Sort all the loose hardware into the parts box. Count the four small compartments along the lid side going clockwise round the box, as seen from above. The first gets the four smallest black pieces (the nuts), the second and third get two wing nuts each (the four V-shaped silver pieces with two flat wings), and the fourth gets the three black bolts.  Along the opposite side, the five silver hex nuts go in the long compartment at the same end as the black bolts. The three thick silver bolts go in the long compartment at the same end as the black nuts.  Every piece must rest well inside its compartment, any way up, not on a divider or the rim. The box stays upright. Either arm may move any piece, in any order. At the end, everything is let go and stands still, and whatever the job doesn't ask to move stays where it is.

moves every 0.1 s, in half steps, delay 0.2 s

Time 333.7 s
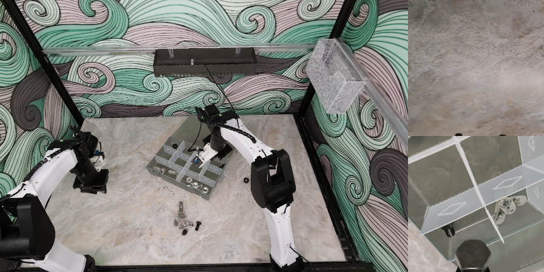C550 R507694386492598517433482572013 L402693346499600498600501504031

R500562515493496497490
R497564507491498496490
R498562506491498494490
R499554502491498494490
R499548502491500494490
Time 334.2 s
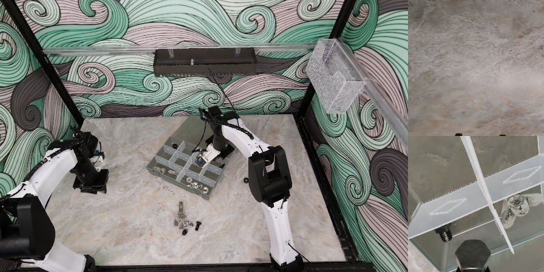C550 R509702390493599513431486571013 L402693346499600498600501504031

R500544500493500495490
R500540500493500495490
R498536499495500496490
R500538500493500495490
R500540500493500495490
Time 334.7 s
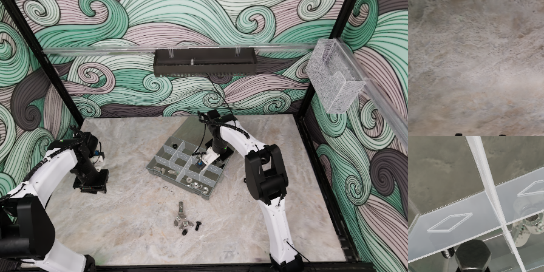C550 R509707389495599509431490571013 L402693346499600498600501504031

R500536500493500495490
R497528501
R497518501
R498514504
R498516504
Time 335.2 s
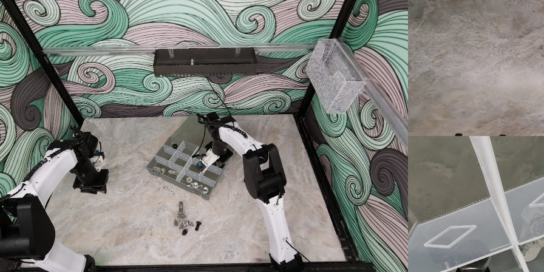C550 R510711389496600507431492572013 L402693346499600498600501504031

R497516503
R497514501
R500510500499500497514
R501504503501500498506
hold
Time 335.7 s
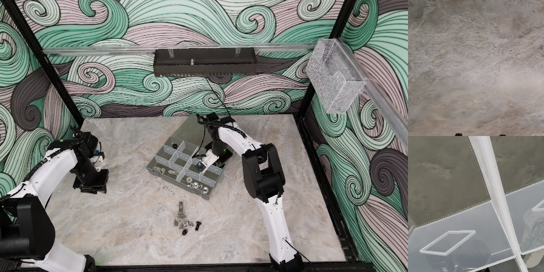C550 R509712389496600506431493572013 L402693346499600498600501504031

hold
hold
hold
hold
hold
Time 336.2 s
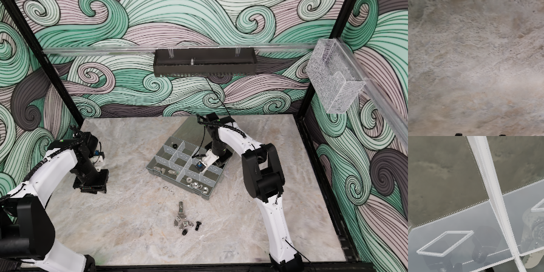C550 R509712390496600507431492572019 L402693346499600498600501504031

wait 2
R499462502509500506500
R498422506516500509500
R490396494516494509507
R485374479514486508507
R478396452510482506500
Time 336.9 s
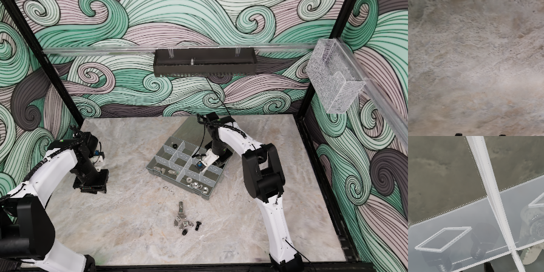C550 R509711391496600509431491572020 L402693346499600498600501504031

R473430429506478502500
R468468407500476500500
R467492405497476501500
R471498413499478502500
R470494421503480503500
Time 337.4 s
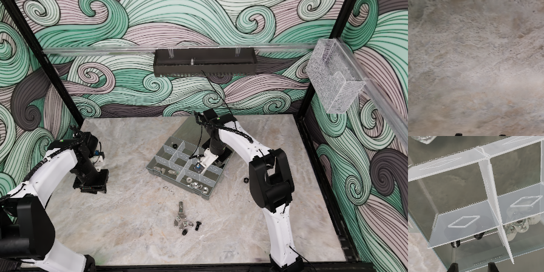C550 R506699380494599511424488564025 L402693346499600498600501504031

R467490422506478507500
R464488423506478507500
R467492422506478507500
R467494422504480506500
R468498420504480506500
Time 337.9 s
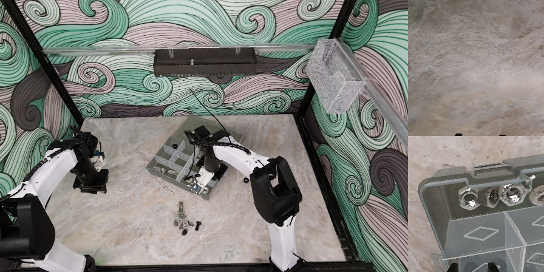C550 R501702363495600508416491553025 L402693346499600498600501504031

R470498421502480505500
R470498421501482507500
R472498420501482507500
R471500417501482507500
R471500417501484507500
